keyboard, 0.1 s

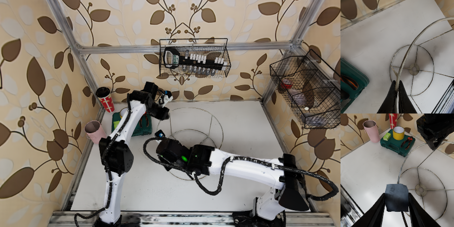R -49 656 355, -43 68 59, 78 -6 63, 43. L -48 684 575, 48 84 25, 74 -24 -63, 4. Camera 879, -3 75 66, 100 4 0

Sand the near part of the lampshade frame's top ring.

R> d6 f2 s12 k1 q4 x43 L> x4
